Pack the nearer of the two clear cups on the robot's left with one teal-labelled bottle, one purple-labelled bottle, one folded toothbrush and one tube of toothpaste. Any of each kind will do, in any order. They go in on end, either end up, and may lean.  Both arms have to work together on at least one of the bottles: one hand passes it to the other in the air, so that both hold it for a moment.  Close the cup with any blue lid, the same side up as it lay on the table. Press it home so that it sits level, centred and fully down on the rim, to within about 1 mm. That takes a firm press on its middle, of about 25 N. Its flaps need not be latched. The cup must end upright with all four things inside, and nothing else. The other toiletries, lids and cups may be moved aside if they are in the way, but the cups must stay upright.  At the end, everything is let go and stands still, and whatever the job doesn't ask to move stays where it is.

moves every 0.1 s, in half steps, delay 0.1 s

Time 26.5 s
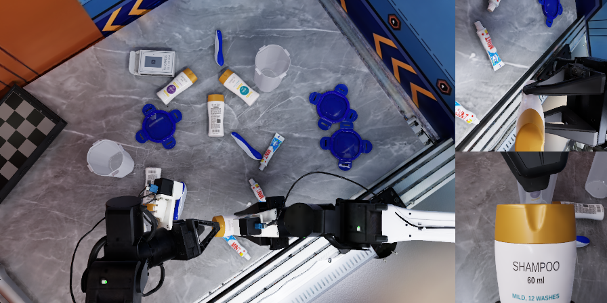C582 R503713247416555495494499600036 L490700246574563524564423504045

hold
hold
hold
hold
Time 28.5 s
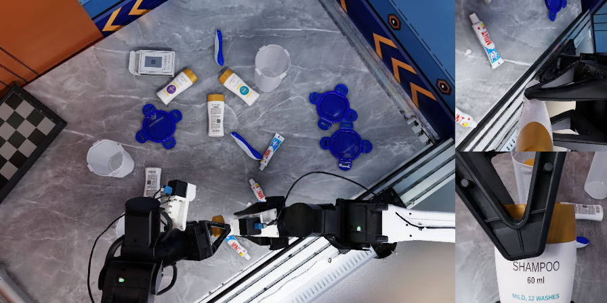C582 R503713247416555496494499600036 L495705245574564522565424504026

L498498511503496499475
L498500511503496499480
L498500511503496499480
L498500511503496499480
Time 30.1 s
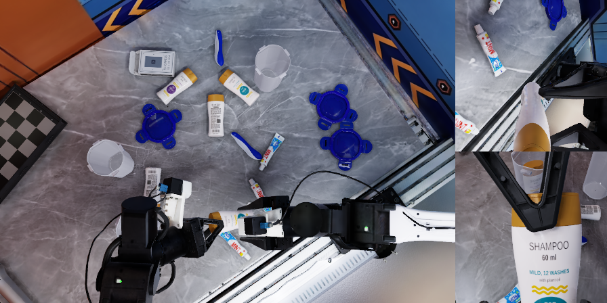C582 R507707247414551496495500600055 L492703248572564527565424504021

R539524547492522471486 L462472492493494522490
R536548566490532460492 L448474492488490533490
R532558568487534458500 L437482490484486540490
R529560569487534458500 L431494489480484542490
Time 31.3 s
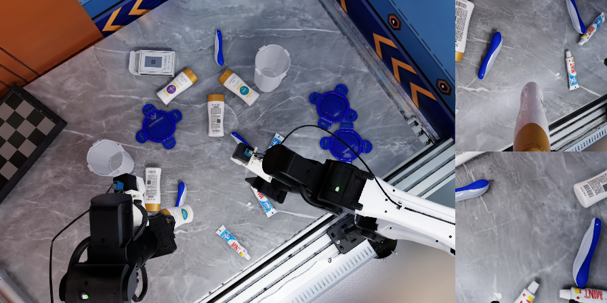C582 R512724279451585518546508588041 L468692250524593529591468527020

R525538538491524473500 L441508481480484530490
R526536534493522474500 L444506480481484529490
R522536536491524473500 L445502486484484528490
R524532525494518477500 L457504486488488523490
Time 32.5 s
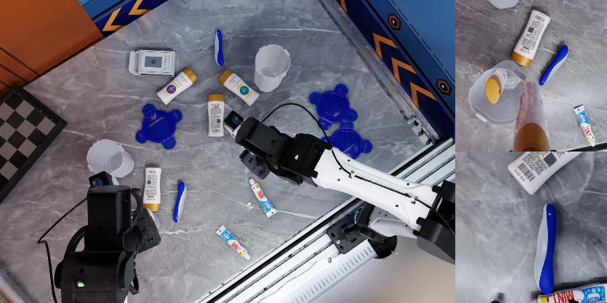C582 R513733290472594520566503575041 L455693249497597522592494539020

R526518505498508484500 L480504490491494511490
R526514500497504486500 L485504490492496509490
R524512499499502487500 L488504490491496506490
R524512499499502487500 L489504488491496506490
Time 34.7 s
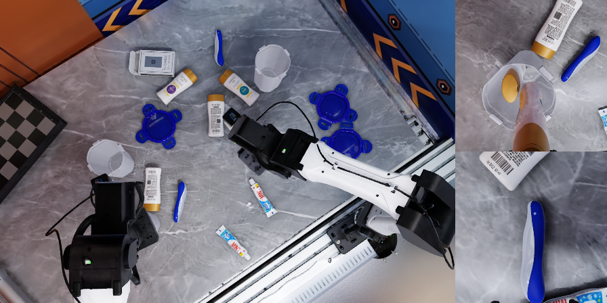C582 R513741292480596521569499572041 L452706246493599510591503542020

R497562498 L493564507516502486490
R497556498 L493556507519502486490
R497542498 L495540511519504486490
R498536499 L500530514518506488490
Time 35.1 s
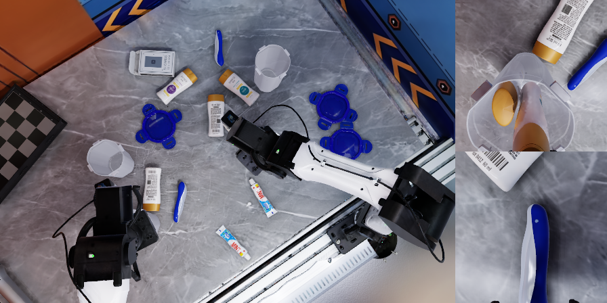C582 R513748292480596520569499572041 L450718244497599511590498543020

R501532498 L501524513517506489490
R505532496 L503524507513504492490
R508532495 L502520504511504490490
R509528494 L504510505510504492490
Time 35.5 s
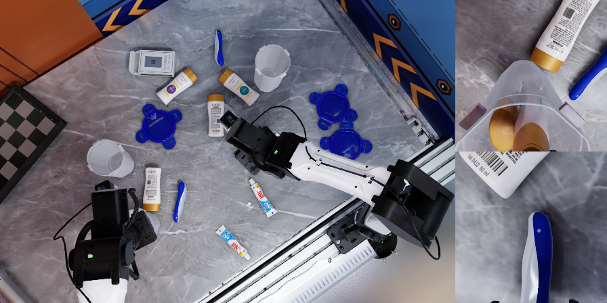C582 R512750293479595521569500572041 L449723245500599513590494542020

R507524493 L503506502510504495490
R507524493 L504506501509504497490
R509524494 L505510496508504495490
R510524492 L505512496507504497490
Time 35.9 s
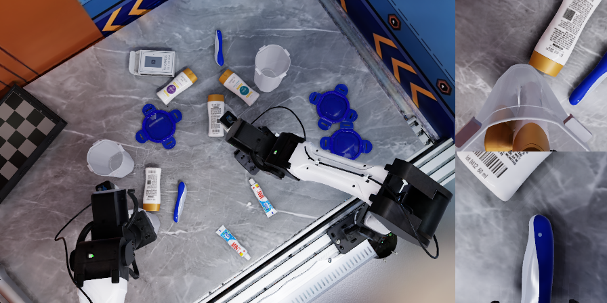C582 R512751293478595522570500572041 L449725246501599515590493542020

R511524490 L505510496507504497490
R511522490 L504504498507504497490
R513522492 L504498498507504497490
R513522492 L504496498507504497490
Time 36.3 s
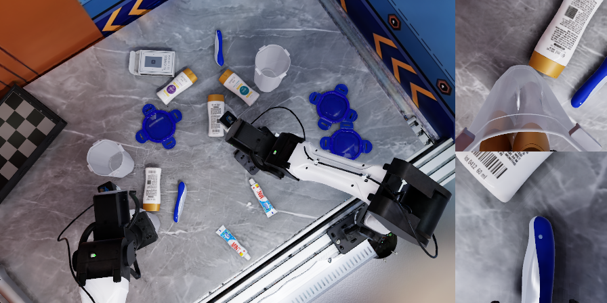C582 R512751293478595522570500572041 L449727246501599516590492542020

R513522492 L503496495505502496490
R510518492 L503496495505502496490
R505508496 L503496495505502496490
L503496495
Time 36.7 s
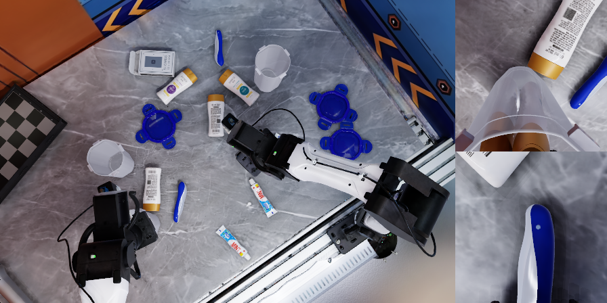C582 R513754292480596520569499572041 L449727245502599517591491542020

L504496498
hold
hold
hold
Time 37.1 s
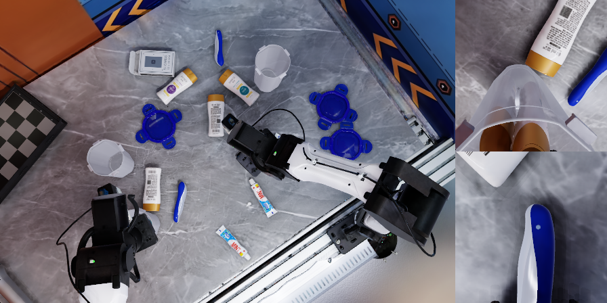C582 R513754292480596521569499572041 L450726245503598518591490541020

hold
hold
R498498499499498502460 L498500499499500502514
R500498500499500502460 L498500499499500502507
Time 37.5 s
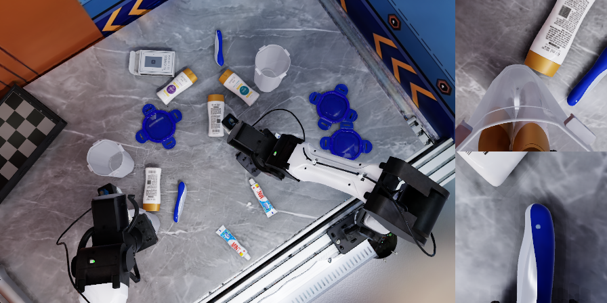C582 R513754292480596521569499572021 L450726245503598518591490541022

R498498499499500502479 L498500499500500500505
R498498499500498500479
R497498498499498502479
hold
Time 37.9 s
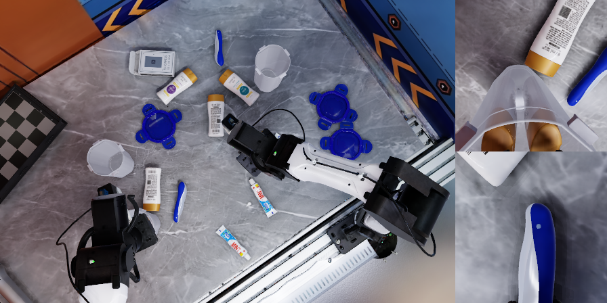C582 R513754292480596521569499572021 L450726245503598518591490541027

hold
R498478499 L496482499
R498458499 L490460501
R498432489503488509490 L492426502
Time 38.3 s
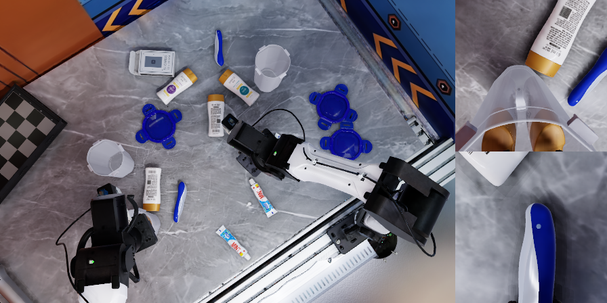C582 R514754291480596519569500572021 L449725245503598518591490541027

R493406481507476522490 L495398504
R490400465512466529490 L516404498500508488519
R494412446512462529490 L532424487499512476519
R496434428511460526490 L556450479497518465511
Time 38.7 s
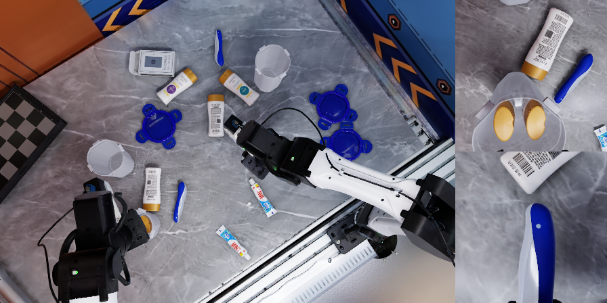C582 R513739288464591522560504580021 L449709248506597525591485538045

R492442421510458525490 L574458481498520458500
R491460444507470519490 L563468488502518468500
R486458448507472522490 L568464494506518466500
R483458441510470525490 L573460497510518463500
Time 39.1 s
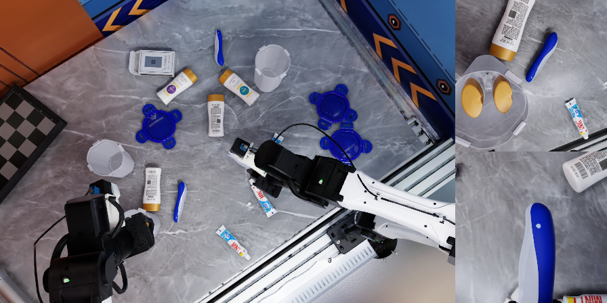C582 R513732278451585518545506589021 L456706246523595523590470532046

R485466450507476522490 L560466499508514469500
R480454446509474527490 L570464502509516468500
R475450443509472530490 L580464502511518464500
R479462451508476524490 L568468501510516470500
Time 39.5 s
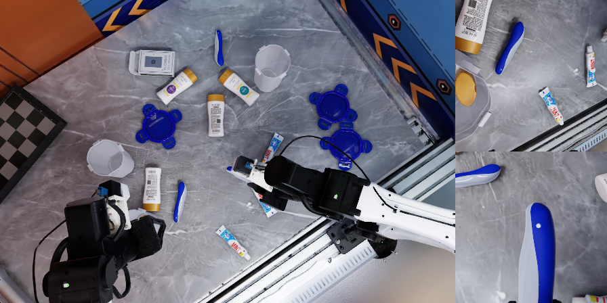C582 R512728269441580513531507595021 L464703246538589524586457526046

R478454445510474528490 L574470500510516466500
R474452440511474531490 L579474503511516462500
R478460453510478525490 L569482504508514469500
R474454455511480526490 L571486505509514468500
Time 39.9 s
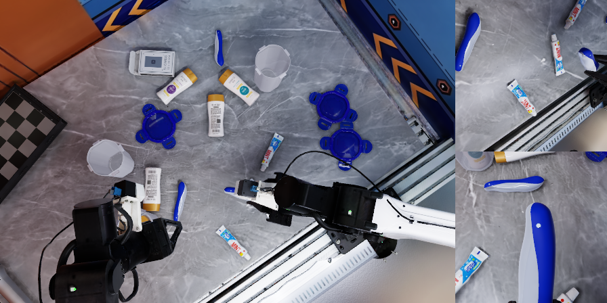C582 R511723258431572506516506599021 L473700246551582525581444518046

R473456461510482525490 L568488506509512468500
R474456455510480525490 L568490506509512468500
R478462471507486522490 L552488508506510476500
R477462480507490522490 L545488508507508478500
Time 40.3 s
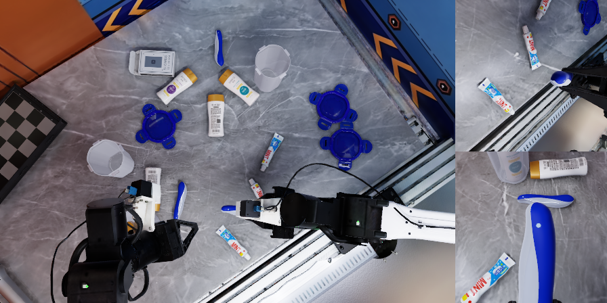C582 R509719252425566501505504600021 L480700246562575524575435512046

R475466484506490520490 L542492506507508478500
R476466482506488520490 L541498503506508480500
R478464483507490519490 L538496503505508482500
R478464483505490518490 L536492504506506483500
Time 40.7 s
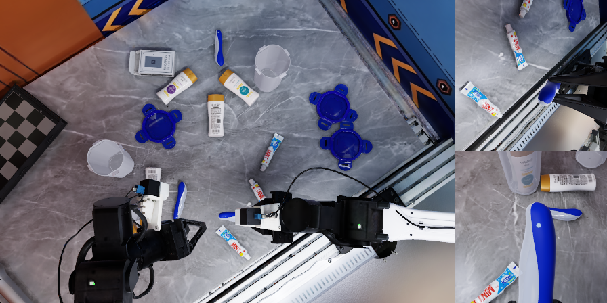C582 R507717250422562499501502600021 L484701246567570524571430509046

R479466481505490518490 L533492505505506484500
R479464484502492518490 L534494503504506483500
R478464483502492518490 L534492503504506483500
R481468485502492516490 L529492502503506485500
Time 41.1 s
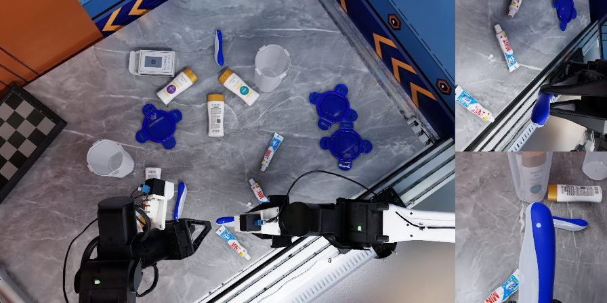C582 R506716248420560497497501600021 L486702247570567525567427507046

R485472490503494514490 L523490501502504489500
R487476494501496513490 L521488501504504491500
R487478494501498510490 L519490500503504492500
R489478495501498510490 L517492499500504493500
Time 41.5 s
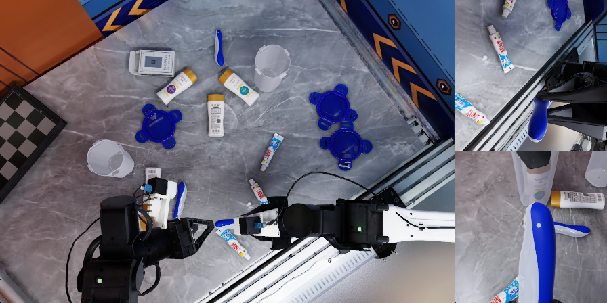C582 R505715247419558496495500600021 L487702247572565525566425506046

R489480495501498510490 L517492499500504493500
R489480498501498510490 L513494499499504494500
R492484497500498507490 L509494501
R497490498 L503498502
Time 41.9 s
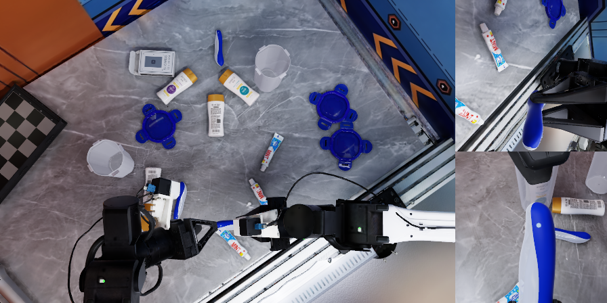C582 R504713247417556496495500600021 L489701246574563524564424504046

R498494499
R498496499
hold
hold
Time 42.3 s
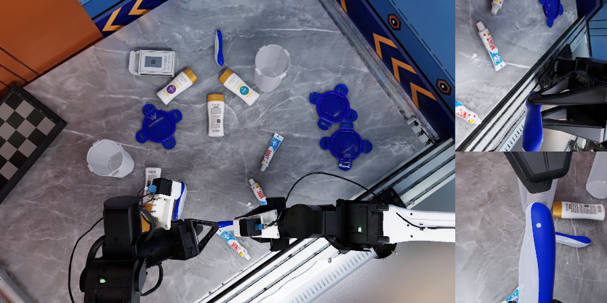C582 R503712246416555495494500600021 L489700246574563524564423504046

hold
hold
hold
hold
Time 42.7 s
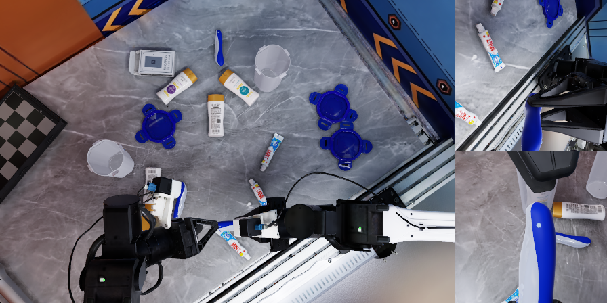C582 R503712246416555495494500600021 L489700247574563524564423504046

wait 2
L508514498502498501500
L517526496503494502500
L525534497503494502500
L526532500503494502500
L512512510508494503500
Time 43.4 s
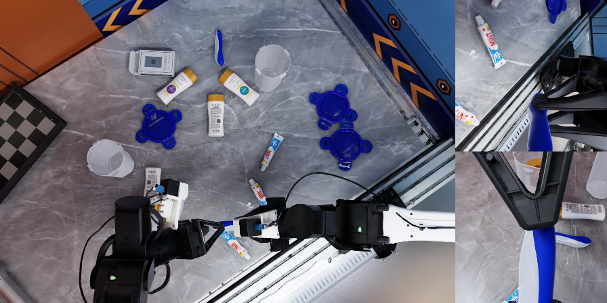C582 R503712246416555495494500600021 L494706245575563522563423506046

L502502511509494504500
L496498507508494503460
L496500502505496503460
L496502499505496503474
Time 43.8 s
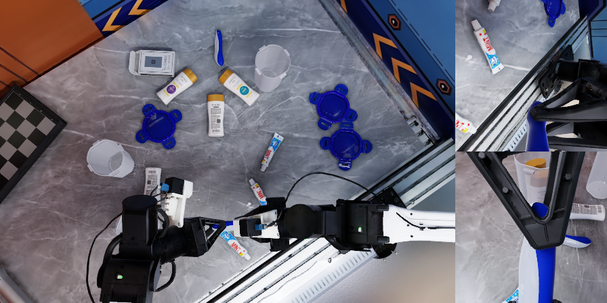C582 R503712246416555495494500600021 L495705247575562523562422505015

L493504500504496505486
L493504500504496505486
L493504500503496507486
R501500503498502499521 L492506502501498506490
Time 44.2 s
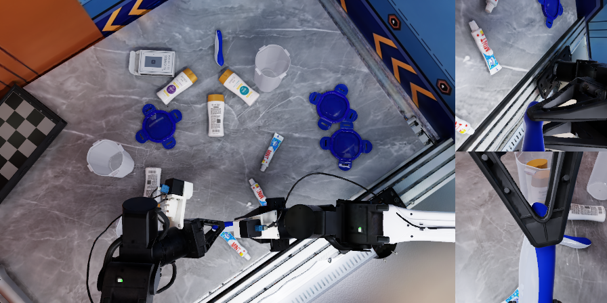C582 R503712246416555495493499600021 L495705246575562525563422505015

R501500503498504499521 L494504501
R501500503498504499518 L496504502
R503506502
R503506502 L504498498
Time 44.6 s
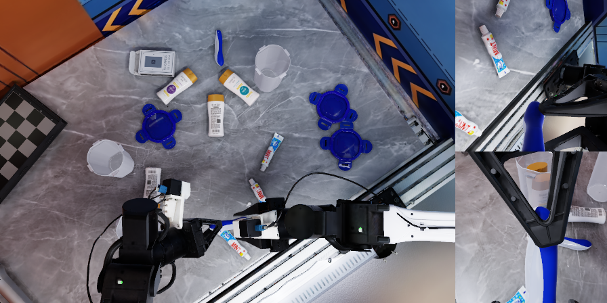C582 R503711246416554495494500600041 L493706247572564527566425505015

R503506502 L504496498
R528490504 L492488497
R553474506 L481478497501502496490
R552472508 L482476498
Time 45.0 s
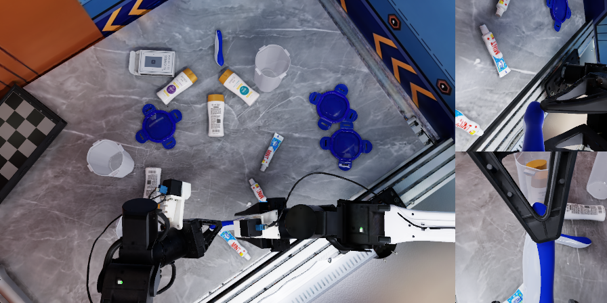C582 R506710246416555495494500600041 L492706246572565526566425505015

R538488496497512491500 L471466500502502494490
R523522484494522477500 L465462499502502494490
R514544475490530467500 L452462500499502494490
R509552482488538466500 L448468500497504493490
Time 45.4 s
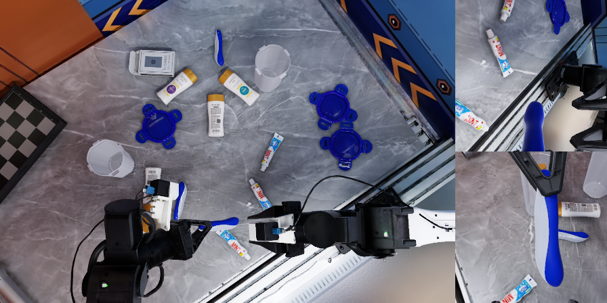C582 R510708242418558496498503600041 L486701247571564529566425504015

R503548495490546467500 L447480497491500506490
R501544498491548470500 L447486494489496517490
R501540498491550473500 L445486493486492529490
R501538498490550475500 L438492496482486538490
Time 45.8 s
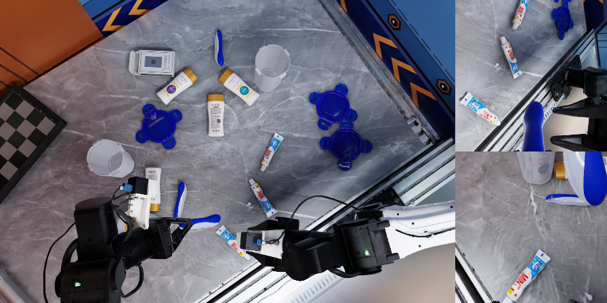C582 R509716238431572507516507598041 L477697248567568530570429506015

R501540496491548473500 L432500499478482545490
R501540496491548473500 L428506496476480549490
R502542494492546471500 L425508494475478550490
R506544494491544470500 L423508493475476550490
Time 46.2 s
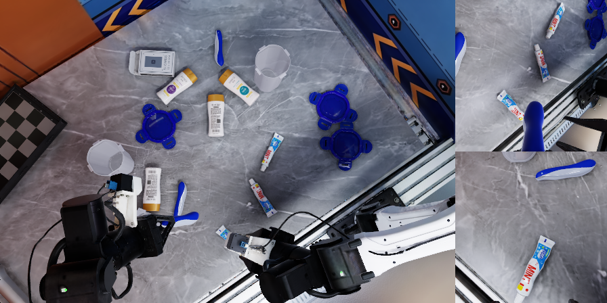C582 R507721234444581515537508593041 L468694250547583530584447515015

R507546493491544470500 L422510495475474550490
R511546490492542468500 L421510497476472551490
R515534495494530477500 L442512493480478537490
R516532498495528478500 L448510492483480534490
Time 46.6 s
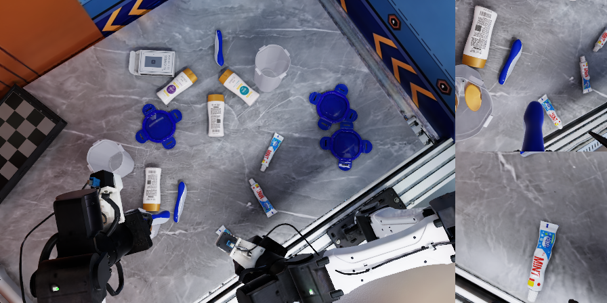C582 R505727231458589520555507583041 L458694250524593528591469527015

R517532499495526478500 L451508494484482532490
R513532494496524476500 L452504500485482531490
R517530496497518479500 L464506500486486525490
R520526499498514482500 L469508496489486521490
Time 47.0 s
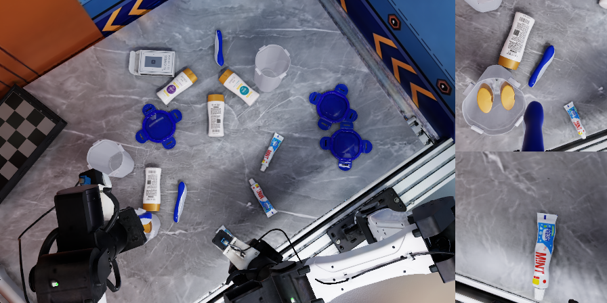C582 R505730230467592522565506576041 L452694251510596524593482533015

R519522503498514482500 L472508496490488520490
R518524502498512482500 L473506497490488520490
R517526504499512480500 L473506501490488520490
R517526506499512480500 L475508503491488518490
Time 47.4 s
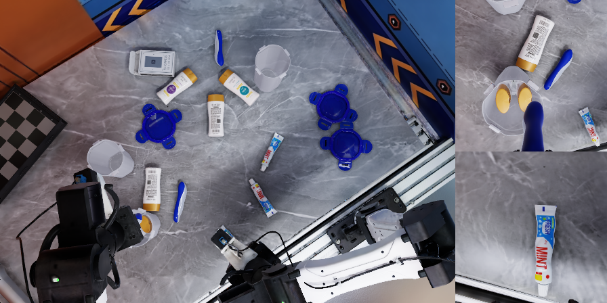C582 R505732229472594521569505572041 L449694250502598522593490536015

R517524506499514480500 L476508501492488519490
R517520506501510484500 L478506500493490515490
R520516510502508487500 L486504500494490513490
R520514513503504488500 L490504501495492508490
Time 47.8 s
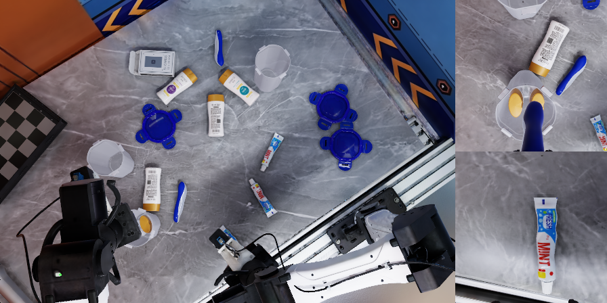C582 R505734228476595520572504569041 L446695251495598521592496539015

R518512512503504488500 L493504500496494507490
R517512514503502488500 L494504498495494504490
R516512513502502489500 L496504499495494504490
R514510511504502491500 L496504499496496502490
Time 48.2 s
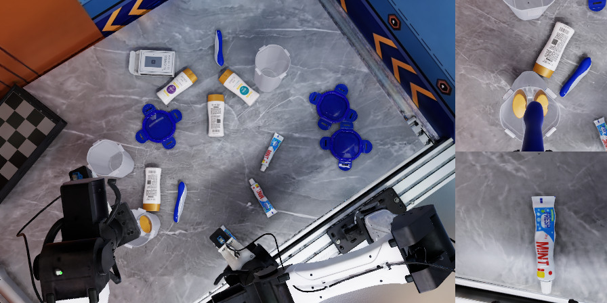C582 R505735228478595521573502568041 L445695251493598519592498540015

R510506507502500494500
R508506503
R503502502
hold
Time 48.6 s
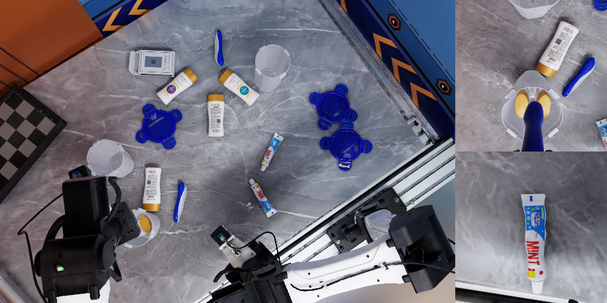C582 R506735229480596521574500568041 L445695251492598518591499541015

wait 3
R498514506500498500500 L499514504493498500490
R493526510501496498500 L498528511483496501490
R494540513501494498500 L497552512484496502490
R489548510500492500500 L498568511488498500490
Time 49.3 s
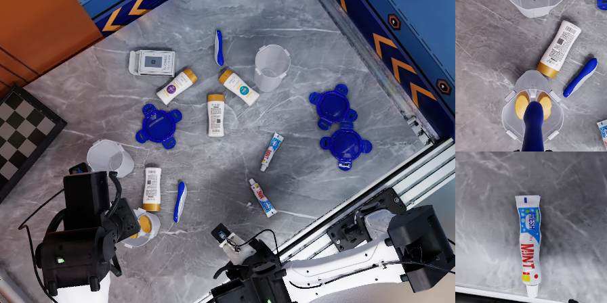C582 R507738231482596522574498568041 L445699253492599513591502543015

R491552503501492503500 L501576498497498501490
R487550501499492504500 L502576501508500503490
R485548497499492504500 L504570501518500505490
R485542497498494506500 L504550505527500506490
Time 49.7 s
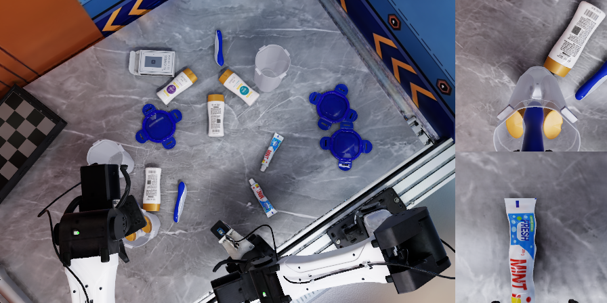C582 R507746232483596522571497570041 L445715249492600505590505543015

R486532496498494506500 L501528513529500507490
R489524498498496506500 L499522516526498505490
R489520498 L499520516521498504490
R492518497 L502522508518500505490
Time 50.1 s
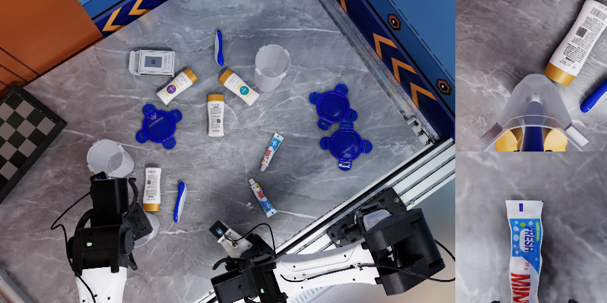C582 R506750232481596521570498571041 L445721249490599513590503543015

R494518498 L503516507517500504490
R497514498 L501504506515500503490
R497512498 L501500506512500503490
R498510499 L499504504511500502490
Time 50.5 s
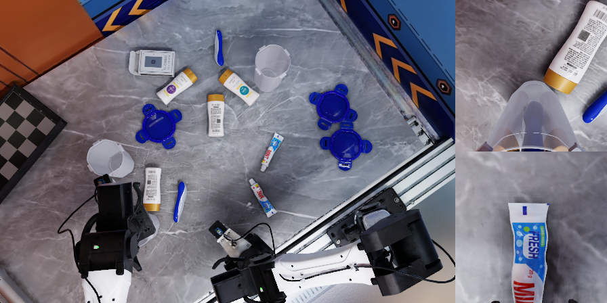C582 R506751232480596521570499571041 L446725249489598516590503543015

R498510499 L501508498509500501490
R500512500 L502510497507500500490
R500512500 L501506498507500500490
R500510500 L503500499507500500490
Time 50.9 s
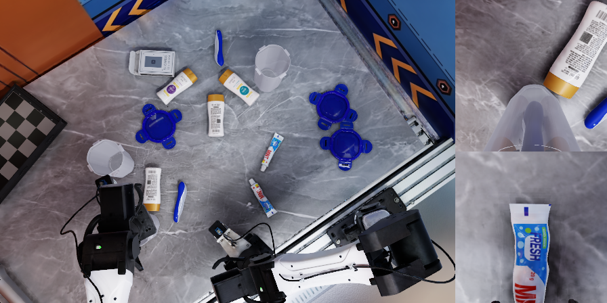C582 R505752232480596521570499571041 L446727249489598516590503543015

R498508499 L502496501507500500490
R498506499 L501494498507500500490
R500506500 L501494498506500502490
R500506500 L501494498506500502490
